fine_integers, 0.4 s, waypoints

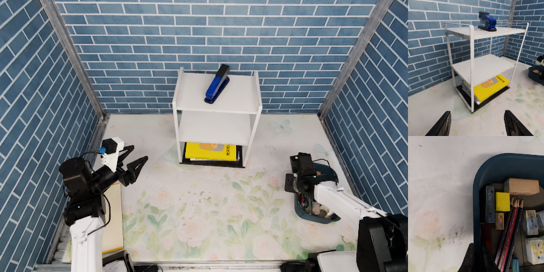R 308 -317 65, 48 -24 -84, -25 -96 13, 7. L 292 260 292, 76 -64 -10, -65 -76 1, 62. Camera -127 63 890, 64 -2 -77, -1 -100 1
30814,-31720,6481,28237,-3089,7722,692,29215,25993,29238,19112,-6878,17254,6224

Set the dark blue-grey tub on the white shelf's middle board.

27394,-27040,11904,28702,281,8591,0,29215,25993,29239,19102,-6896,17223,6252
